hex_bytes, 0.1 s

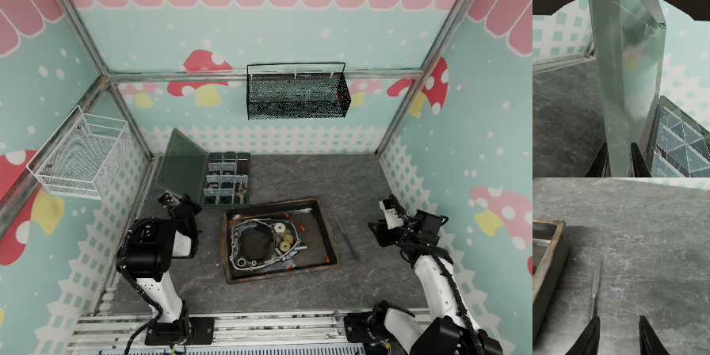R 393 746 385, -22 65 73, 96 2 28, 34. L -313 793 517, -35 21 91, 78 -47 41, 16. Camera 886, 1 79 62, 100 -1 0

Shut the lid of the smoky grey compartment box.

8008008008008008009FF80883D7F97FE8058E5E1B
